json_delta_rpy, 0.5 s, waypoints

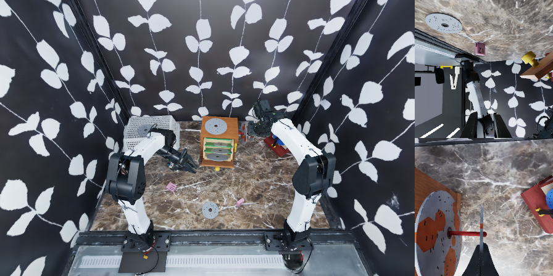R 465 -203 201, 51 -1 -86, -5 -100 -2, 3. L 260 105 176, -29 -81 -50, 94 -34 0, 18. Camera -122 56 856, 64 -1 -77, -1 -100 1

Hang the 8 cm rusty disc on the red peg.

{"right": {"position": {"x": 3.0, "y": 10.9, "z": -3.5}, "rotation": {"roll": -1.1, "pitch": 0.0, "yaw": -1.0}, "grip": 0.00}, "left": {"position": {"x": -0.3, "y": -0.1, "z": 0.3}, "rotation": {"roll": 0.0, "pitch": 0.1, "yaw": 0.0}, "grip": 0.20}}
